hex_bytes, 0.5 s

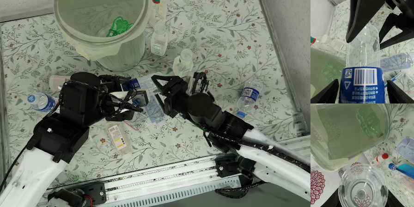R 5 571 153, -71 37 60, 9 89 -45, 58. L -73 559 132, 55 68 49, 24 44 -87, 73. Camera 771, 0 98 17, 100 0 0

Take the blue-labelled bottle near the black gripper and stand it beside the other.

8008008008008008007E28028027FF8067FB80B894
